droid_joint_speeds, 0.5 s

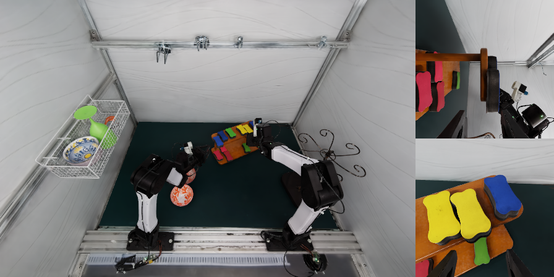R joints 16 99 66 -1 10 8, 489 -203 164, 83 5 -55, 4 -100 -2, 54. L joints -24 114 39 74 20 -89, 415 53 141, 71 -70 -1, -1 -2 100, 40. Camera -150 53 875, 66 0 -75, 0 -100 0

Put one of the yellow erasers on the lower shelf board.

[0.00, 0.01, 0.01, -0.01, 0.00, -0.01, 0.38, 0.00, 0.00, 0.00, 0.00, 0.00, 0.00, 0.55]
